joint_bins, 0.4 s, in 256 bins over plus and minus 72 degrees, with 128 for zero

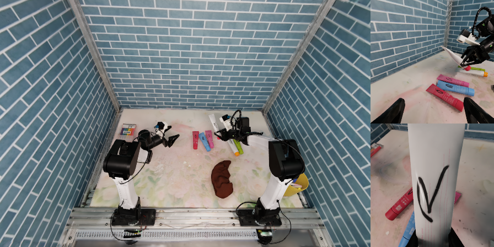R joints 7 108 63 1 -34 -8, 452 -145 98, 51 64 -57, 60 -74 -30, 30. L joints -7 108 37 68 47 -1, 410 129 161, 59 -81 -2, -81 -59 5, 75. Camera -143 85 893, 64 -2 -77, 0 -100 3

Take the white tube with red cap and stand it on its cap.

126 130 121 144 110 121 64 120 142 150 125 140 125 195
